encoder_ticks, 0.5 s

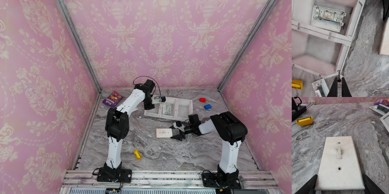R joints 19 117 42 21 -63 -48, 282 -51 25, -4 93 -37, 100 3 -4, 70. L joints -24 118 109 -64 9 59, 414 95 152, 20 -26 -95, -98 -15 -17, 5. Camera -134 88 897, 65 5 -76, 5 -100 -3
2259,3377,2527,2292,1331,1497,70,1780,3391,3290,1318,2152,2715,5

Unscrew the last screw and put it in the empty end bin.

2259,3377,2527,2292,1331,1497,48,1804,3498,3386,1280,2191,2868,0
